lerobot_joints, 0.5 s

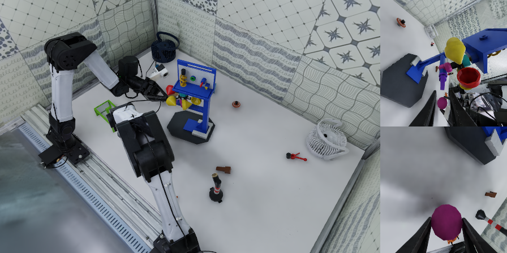R joints 69 122 87 -70 28 36, 191 -15 45, 35 -38 -86, 51 -69 51, 50. L joints -5 112 41 60 75 -53, 359 116 132, 19 -98 -5, -40 -12 91, 23. Camera -112 -423 856, 46 40 -79, 66 -75 0
{"right_j1.pos": 69.3, "right_j2.pos": 121.9, "right_j3.pos": 86.7, "right_j4.pos": -70.3, "right_j5.pos": 28.4, "right_j6.pos": 36.1, "right_grip.pos": 56, "left_j1.pos": -5.4, "left_j2.pos": 112.1, "left_j3.pos": 40.5, "left_j4.pos": 59.6, "left_j5.pos": 74.6, "left_j6.pos": -53.0, "left_grip.pos": 26}

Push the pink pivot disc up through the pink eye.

{"right_j1.pos": 69.3, "right_j2.pos": 124.0, "right_j3.pos": 87.4, "right_j4.pos": -70.6, "right_j5.pos": 28.2, "right_j6.pos": 35.9, "right_grip.pos": 10, "left_j1.pos": -5.4, "left_j2.pos": 112.1, "left_j3.pos": 40.5, "left_j4.pos": 59.6, "left_j5.pos": 74.6, "left_j6.pos": -53.0, "left_grip.pos": 26}
